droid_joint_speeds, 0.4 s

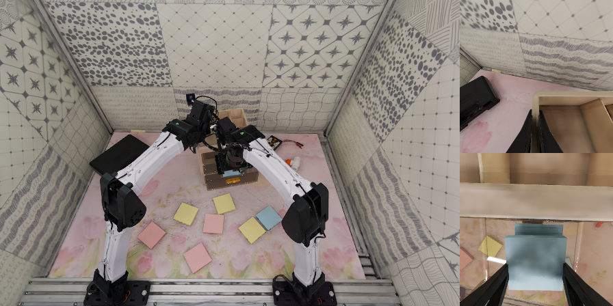R joints 36 112 115 -75 8 21, 368 -67 203, 32 7 -94, 24 -97 0, 74. L joints -34 125 129 -44 -40 -27, 531 80 273, 83 20 -52, 22 -97 -1, 9. Camera -114 -55 872, 64 0 -77, 0 -100 1

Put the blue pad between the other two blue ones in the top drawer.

[0.00, 0.00, 0.00, 0.01, 0.00, 0.00, 0.65, 0.00, 0.00, 0.00, 0.00, 0.00, 0.00, 0.96]
